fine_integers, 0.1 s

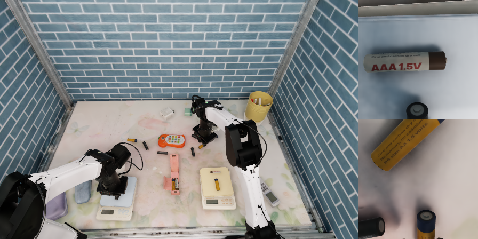R 445 -167 26, 2 1 -100, -79 -62 -2, 25. L 193 198 49, 0 0 -100, -10 -100 0, 13. Camera -143 -31 866, 66 -2 -75, -3 -100 1
44470,-16742,2585,-28081,13656,-191,2459,19309,19778,4944,31366,-1544,3,1307

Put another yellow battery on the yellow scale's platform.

43750,-16934,986,-28328,13905,253,2013,19119,19968,4559,31414,-1384,-262,0
